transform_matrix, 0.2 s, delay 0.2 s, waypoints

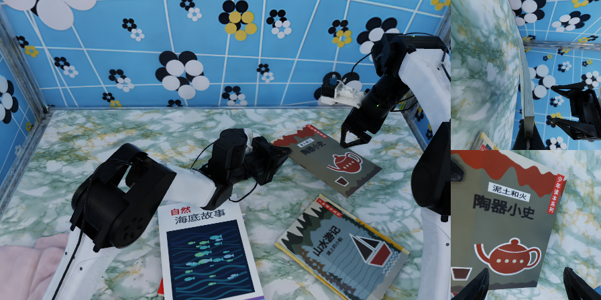R 474 -290 158, 17 20 -96, 82 -56 3, 79. L 464 -143 103, 51 -84 -17, 12 -13 98, 4. Camera -101 12 716, 68 -1 -73, -1 -100 0
right matrix: 0.539 0.825 0.174 0.474 0.801 -0.565 0.198 -0.290 0.261 0.033 -0.965 0.158; gripper: 0.079
left matrix: 0.851 0.116 0.513 0.464 0.525 -0.128 -0.841 -0.143 -0.032 0.985 -0.170 0.103; gripper: 0.004

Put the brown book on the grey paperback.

right matrix: 0.533 0.829 0.170 0.474 0.805 -0.559 0.200 -0.290 0.261 0.030 -0.965 0.158; gripper: 0.078
left matrix: 0.953 0.045 0.299 0.406 0.301 -0.067 -0.951 -0.157 -0.023 0.997 -0.078 0.130; gripper: 0.000
